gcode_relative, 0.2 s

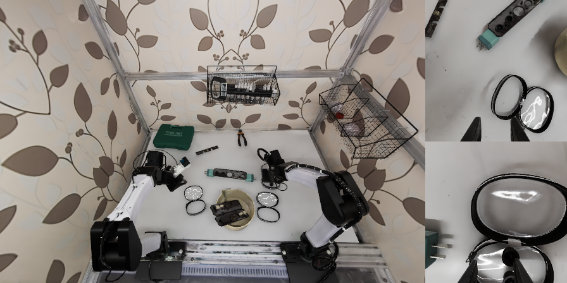R 343 -209 41, 41 1 -91, 0 -100 -1, 33. L 271 226 149, 36 -48 -80, -80 -60 0, 28. Camera -145 48 887, 66 4 -75, 1 -100 -4

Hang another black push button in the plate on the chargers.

T1 G91 G1 X0.2 Y-3.7 Z-3.5 A0.1 B0.0 C-1.0 S33.3
T2 G91 G1 X0.0 Y0.0 Z0.0 A0.0 B0.0 C0.0 S27.9
